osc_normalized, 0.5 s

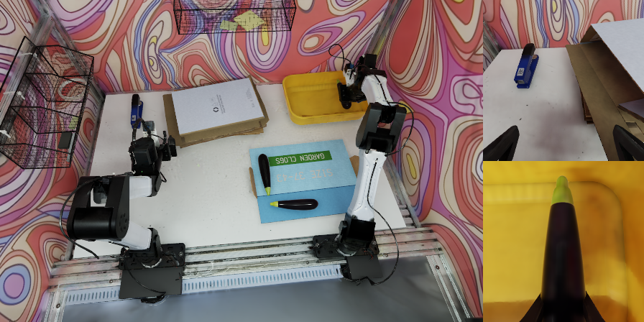R 580 -436 59, 46 -2 -89, 2 -100 3, 30. L 381 306 111, 92 8 -38, 6 -100 -5, 90. Camera -189 39 918, 50 -3 -87, -6 -100 0

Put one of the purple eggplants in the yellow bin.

[-0.002, 0.004, -0.084, -0.002, 0.011, 0.000, 0.46, 0.000, 0.000, 0.000, 0.000, 0.000, 0.000, -1.00]
